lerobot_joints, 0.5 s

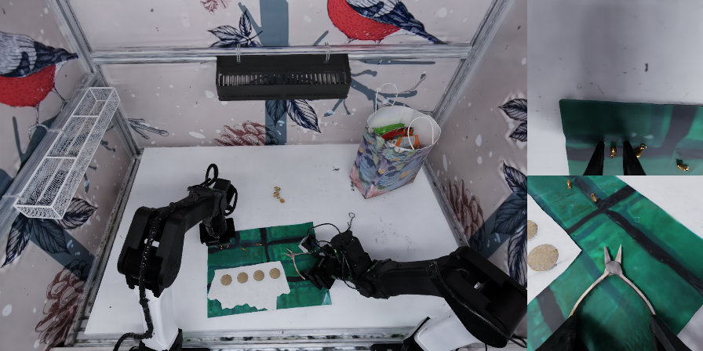R joints 37 88 24 19 -11 -12, 248 -71 17, 42 58 -70, 81 -59 0, 67. L joints -17 110 71 -51 2 -28, 323 199 15, -1 0 -100, 18 -98 0, 18. Camera -123 64 886, 64 0 -77, -2 -100 -1
{"right_j1.pos": 37.1, "right_j2.pos": 88.1, "right_j3.pos": 23.6, "right_j4.pos": 19.3, "right_j5.pos": -11.3, "right_j6.pos": -12.3, "right_grip.pos": 72, "left_j1.pos": -16.7, "left_j2.pos": 110.1, "left_j3.pos": 71.3, "left_j4.pos": -50.9, "left_j5.pos": 1.7, "left_j6.pos": -27.7, "left_grip.pos": 19}

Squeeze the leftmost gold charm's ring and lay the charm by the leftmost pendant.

{"right_j1.pos": 37.2, "right_j2.pos": 88.1, "right_j3.pos": 23.9, "right_j4.pos": 19.1, "right_j5.pos": -11.7, "right_j6.pos": -12.6, "right_grip.pos": 73, "left_j1.pos": -16.7, "left_j2.pos": 110.0, "left_j3.pos": 70.7, "left_j4.pos": -50.3, "left_j5.pos": 1.7, "left_j6.pos": -27.5, "left_grip.pos": 18}
